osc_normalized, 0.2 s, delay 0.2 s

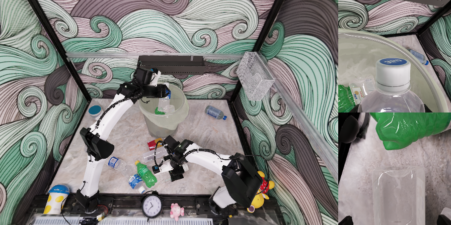R 147 -74 67, -13 30 -95, 94 35 -2, 85. L 490 -41 322, 59 -59 -56, -39 -81 44, 61. Camera -127 -71 879, 64 0 -76, 1 -100 0

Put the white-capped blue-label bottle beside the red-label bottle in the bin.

[0.000, 0.015, -0.034, 0.003, -0.009, -0.002, -0.81, 0.016, -0.053, -0.155, 0.023, 0.072, 0.016, -0.15]
